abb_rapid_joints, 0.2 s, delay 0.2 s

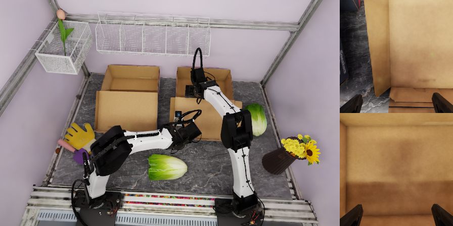R joints 21 135 118 -40 13 18, 564 -129 93, 57 -1 -82, -1 -100 1, 91. L joints -58 114 79 -32 -36 -52, 320 -23 75, 65 3 -76, 2 -100 -2, 92. Camera -118 4 908, 55 1 -83, 5 -100 2
T_ROB_R: MoveAbsJ [21.2,135.1,118.1,-40.1,12.5,17.6], vmax, fine, tool0;
T_ROB_R: g_MoveTo 91.5;
T_ROB_L: MoveAbsJ [-58.1,113.9,79.2,-31.8,-35.5,-51.8], vmax, fine, tool0;
T_ROB_L: g_MoveTo 91.6;

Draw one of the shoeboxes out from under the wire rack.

T_ROB_R: MoveAbsJ [21.5,133.0,117.4,-41.1,12.4,17.4], vmax, fine, tool0;
T_ROB_L: MoveAbsJ [-56.1,116.4,78.7,-26.5,-32.8,-48.4], vmax, fine, tool0;
